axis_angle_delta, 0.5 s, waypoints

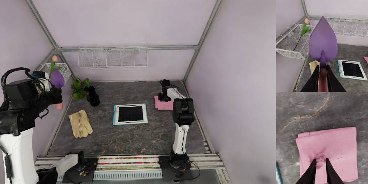R 479 -294 40, 33 1 -95, -8 -100 -3, 24. L 259 336 440, 87 12 -48, 14 -99 0, 16. Camera -112 -61 874, 64 -1 -77, -2 -100 0

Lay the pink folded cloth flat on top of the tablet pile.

right position: -0.2 0.0 1.0; rotation: -0.98 0.13 -0.18 0.7; gripper: 0.0
left position: 0.0 -0.1 -0.2; rotation: 0.44 0.86 -0.27 0.3; gripper: 0.0
